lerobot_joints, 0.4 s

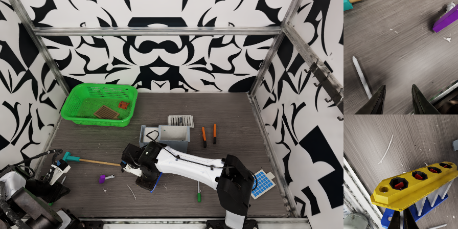R joints 64 103 86 -65 -1 -3, 156 25 115, 4 13 -99, 92 -39 -2, 4. L joints 53 70 38 -63 23 82, 143 378 59, 25 -32 -91, -49 -86 17, 35. Camera -108 -57 884, 62 -1 -79, -1 -100 1
{"right_j1.pos": 64.1, "right_j2.pos": 103.4, "right_j3.pos": 85.7, "right_j4.pos": -64.7, "right_j5.pos": -0.8, "right_j6.pos": -3.1, "right_grip.pos": 4, "left_j1.pos": 52.8, "left_j2.pos": 70.2, "left_j3.pos": 38.4, "left_j4.pos": -63.0, "left_j5.pos": 23.2, "left_j6.pos": 81.9, "left_grip.pos": 40}

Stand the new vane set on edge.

{"right_j1.pos": 71.8, "right_j2.pos": 108.0, "right_j3.pos": 88.5, "right_j4.pos": -74.2, "right_j5.pos": 18.7, "right_j6.pos": 7.0, "right_grip.pos": 0, "left_j1.pos": 55.4, "left_j2.pos": 68.7, "left_j3.pos": 40.8, "left_j4.pos": -62.8, "left_j5.pos": 5.4, "left_j6.pos": 69.5, "left_grip.pos": 40}
